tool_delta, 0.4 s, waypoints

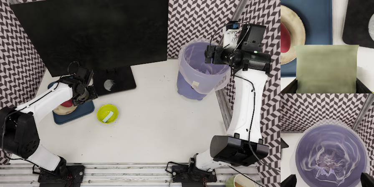R 323 477 515, 0 60 80, 100 -1 0, 92. L -275 753 463, -12 93 36, 91 -4 40, 74. Camera 861, 1 84 55, 100 -1 0

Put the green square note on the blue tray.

R500500500500500500499 L474486526506489499493
